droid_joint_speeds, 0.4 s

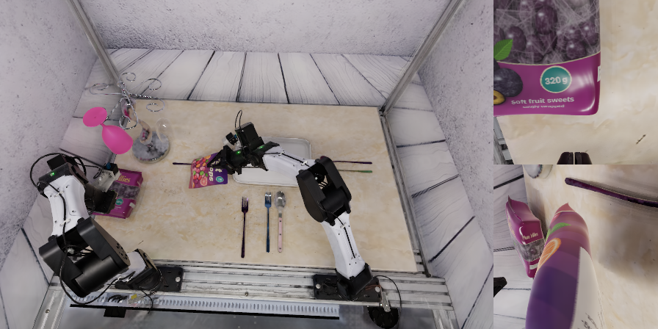R joints 38 132 96 -11 -47 55, 366 138 97, -6 87 -49, -1 -50 -87, 24. L joints 40 77 58 -65 7 50, 193 443 122, 16 -3 -99, -17 -99 0, 0. Camera -114 -2 927, 51 2 -86, 5 -100 0

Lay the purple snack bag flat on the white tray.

[-0.29, -0.09, -0.10, -0.20, -0.15, -0.27, 1.00, 0.00, 0.00, 0.00, 0.00, 0.00, 0.00, 1.00]
